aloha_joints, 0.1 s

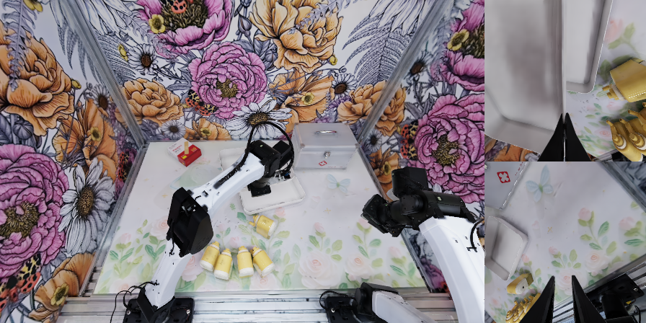R joints -11 62 61 -69 -4 35, 220 -335 192, 35 0 -94, -66 -71 -25, 25. L joints -45 129 128 -82 -17 31, 357 15 158, 29 14 -95, -92 -23 -32, 2. Camera -62 58 798, 65 -1 -76, -1 -100 0
[-0.790, 2.259, 2.233, -1.437, -0.303, 0.542, 0.02, -0.185, 1.088, 1.070, -1.207, -0.064, 0.607, 0.26]

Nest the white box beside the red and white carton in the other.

[-0.839, 2.327, 2.242, -1.415, -0.318, 0.500, 0.00, -0.185, 1.088, 1.070, -1.207, -0.064, 0.607, 0.27]
